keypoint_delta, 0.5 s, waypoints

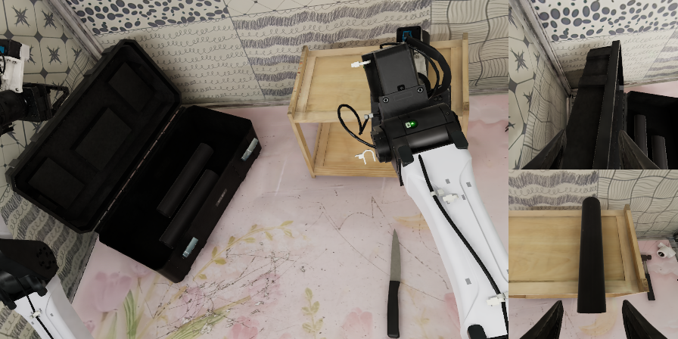R 74 582 483, 18 64 75, 97 -1 -23, 60. L -588 523 641, 26 56 79, 94 3 -33, 51. Camera 866, -25 79 56, 95 30 0

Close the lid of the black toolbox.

R504516518504499499495500501 L499519499501517483512521485
